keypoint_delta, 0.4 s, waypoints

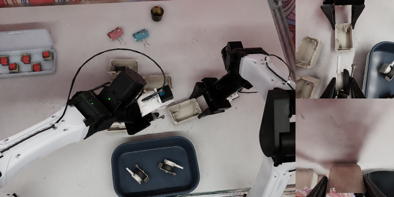R 174 841 315, -54 82 -20, 35 -1 -94, 56. L 26 751 260, 57 79 21, 33 1 -94, 21. Camera 878, 2 93 38, 100 -2 0

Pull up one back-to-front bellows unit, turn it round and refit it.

R500500500503500493498500506 L593533536495500511501501491
